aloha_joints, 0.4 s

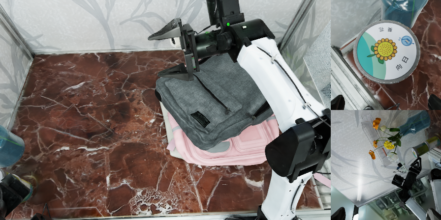R joints 18 113 117 -49 -78 70, 372 -17 372, -15 98 -14, -42 -19 -89, 92. L joints 52 22 41 -70 3 2, 93 407 180, 42 46 -78, 75 -67 1, 93. Camera -7 -26 789, 48 0 -87, -4 -100 -2
[0.903, 0.384, 0.717, -1.227, 0.051, 0.027, 0.99, 0.310, 1.977, 2.036, -0.861, -1.357, 1.228, 0.99]

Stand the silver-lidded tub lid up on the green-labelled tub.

[0.879, 0.401, 0.724, -1.253, 0.030, 0.006, 1.00, 0.310, 1.977, 2.036, -0.861, -1.357, 1.228, 1.00]
